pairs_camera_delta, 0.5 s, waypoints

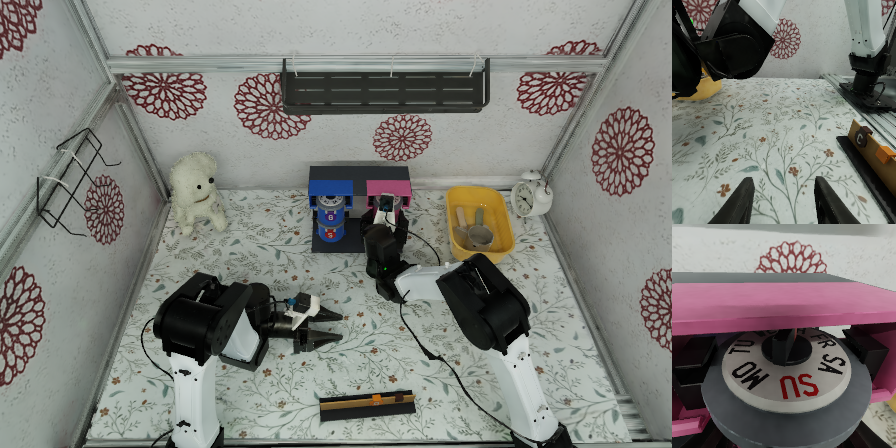R 127 -28 1019, 17 -69 70, 98 12 -12, 68. L 0 224 868, 100 6 4, -1 76 -65, 41. Camera 897, 0 -64 -77

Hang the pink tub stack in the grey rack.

R: position x=+0 y=+2 z=+1 rotation rx=+0.2 ry=+0.1 rz=-0.3 grip=+21 | L: position x=+0 y=+0 z=+0 rotation rx=+0.2 ry=+0.4 rz=+0.5 grip=+1
